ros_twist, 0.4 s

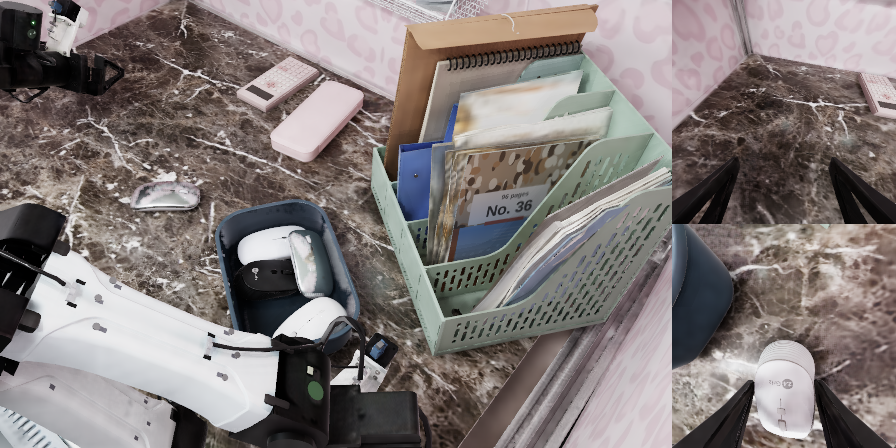R 165 -405 27, 39 14 -91, 6 -99 -13, 59. L 389 354 76, 86 17 -48, 23 -97 7, 89. Camera -39 -567 691, 51 41 -75, 64 -77 1

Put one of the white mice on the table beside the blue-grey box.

right_twist: {linear: {x: -0.003, y: 0.002, z: -0.003}, angular: {x: 0.01, y: 0.02, z: 0.01}}
right_gripper: {position: 0.047}
left_twist: {linear: {x: 0.000, y: 0.000, z: 0.000}, angular: {x: 0.00, y: 0.00, z: 0.00}}
left_gripper: {position: 0.089}
